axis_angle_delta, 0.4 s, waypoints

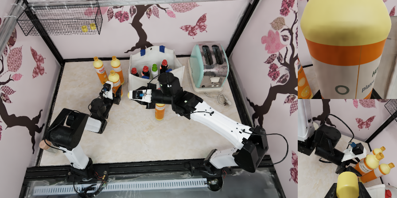R 259 49 312, 30 89 -35, 86 -10 49, 27. L 416 161 159, 94 -35 0, -35 -93 -6, 46. Camera -136 -8 962, 50 -1 -87, -4 -100 -2

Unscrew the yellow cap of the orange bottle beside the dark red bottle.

right position: 0.8 1.6 1.5; rotation: 0.73 0.68 0.02 32.6; gripper: 0.0
left position: 5.2 0.3 -3.5; rotation: -0.30 0.68 0.66 5.9; gripper: 0.2
